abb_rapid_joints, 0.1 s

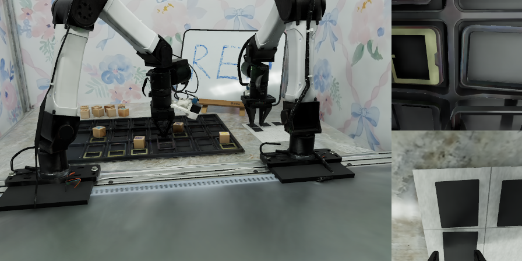R joints 4 98 57 -47 0 2, 288 -283 27, 2 0 -100, 4 -100 0, 31. L joints -52 106 68 -47 -5 37, 217 37 34, 10 -3 -99, -99 1 -10, 5. Camera -756 90 373, 93 -15 -32, -16 -99 0
T_ROB_R: MoveAbsJ [4.3,98.4,57.2,-47.0,0.2,1.9], vmax, fine, tool0;
T_ROB_R: g_MoveTo 30.8;
T_ROB_L: MoveAbsJ [-52.0,105.8,68.1,-46.7,-4.7,37.4], vmax, fine, tool0;
T_ROB_L: g_MoveTo 4.9;

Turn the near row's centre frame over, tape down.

T_ROB_R: MoveAbsJ [4.2,98.3,56.9,-47.6,0.1,2.0], vmax, fine, tool0;
T_ROB_R: g_MoveTo 31.8;
T_ROB_L: MoveAbsJ [-51.8,106.7,67.8,-48.2,-5.0,37.1], vmax, fine, tool0;
T_ROB_L: g_MoveTo 0.0;
